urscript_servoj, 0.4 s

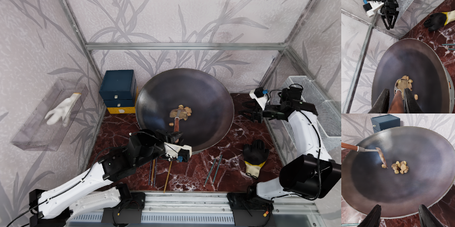R joints -17 86 83 -61 -61 -60, 351 -264 301, 48 76 -44, 84 -54 -1, 50. L joints -59 49 58 -26 -7 59, 174 42 346, 58 -75 -31, -55 -7 -83, 19. Camera -117 70 881, 60 1 -80, 1 -100 -1
servoj([-0.2951, 1.4939, 1.4472, -1.0595, -1.0564, -1.0392]) # right
rq_move(109) # right
servoj([-1.0228, 0.8635, 1.0044, -0.4512, -0.1207, 1.0270]) # left
rq_move(199) # left

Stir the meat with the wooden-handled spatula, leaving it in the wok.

servoj([-1.0511, 0.7195, 0.9159, -0.6233, -0.0554, 1.0164]) # left
rq_move(255) # left
